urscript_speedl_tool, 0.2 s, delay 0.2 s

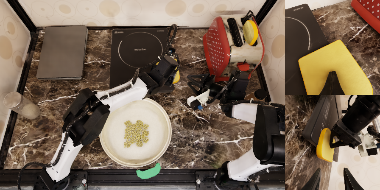R 195 740 388, -80 27 54, -16 -96 24, 41. L 103 774 458, 33 67 67, 90 0 -44, 0. Camera 847, -1 92 40, 100 1 0

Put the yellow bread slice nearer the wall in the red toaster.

speedl(in_tool([0.000, 0.000, 0.000, 0.00, 0.00, 0.00]), a=5) # right
rq_move(140) # right
speedl(in_tool([0.074, 0.006, -0.078, -0.02, -0.06, 0.04]), a=5) # left
rq_move(255) # left
